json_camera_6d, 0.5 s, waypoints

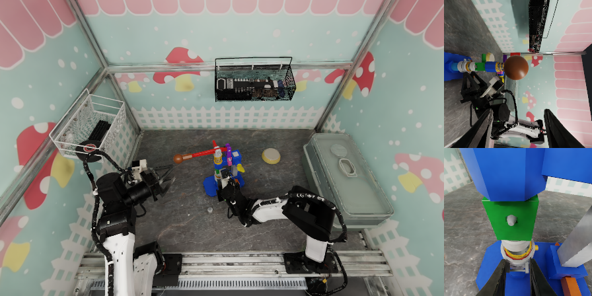R -1 152 890, -36 -46 81, 93 -29 25, 26. L -177 90 658, 73 -45 52, 13 -66 -74, 60. Camera 883, 0 -63 -78
{"right": {"position": [-0.001, 0.152, 0.890], "rotation": [-0.117, -0.838, -0.533, 0.926, -0.286, 0.246], "gripper": 0.026}, "left": {"position": [-0.177, 0.090, 0.658], "rotation": [-0.677, -0.603, 0.422, 0.126, -0.660, -0.741], "gripper": 0.060}}

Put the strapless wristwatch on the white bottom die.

{"right": {"position": [-0.002, 0.155, 0.892], "rotation": [-0.118, -0.838, -0.533, 0.925, -0.288, 0.248], "gripper": 0.019}, "left": {"position": [-0.177, 0.090, 0.658], "rotation": [-0.677, -0.603, 0.423, 0.126, -0.661, -0.740], "gripper": 0.060}}
